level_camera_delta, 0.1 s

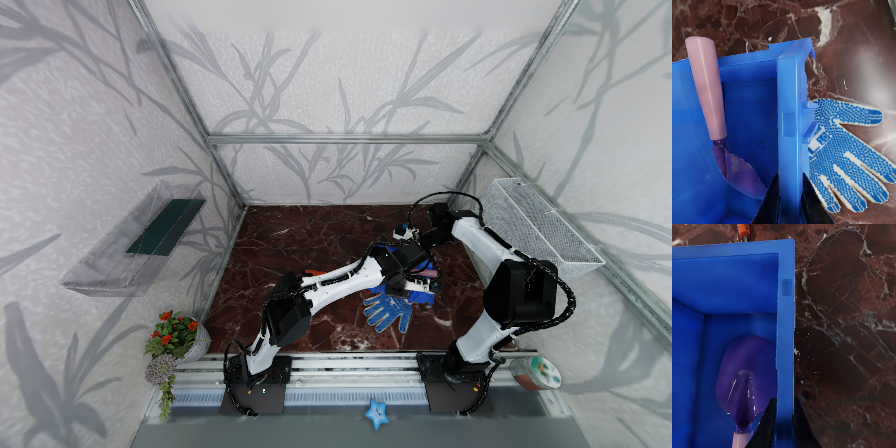R 256 648 394, -57 82 5, 27 12 96, 10. L 226 645 262, 45 89 11, -26 24 -94, 11. Camera 789, 0 77 64, 100 0 0

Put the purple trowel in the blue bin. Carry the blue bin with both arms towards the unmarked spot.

R497488500501498506490 L503497504503497499489
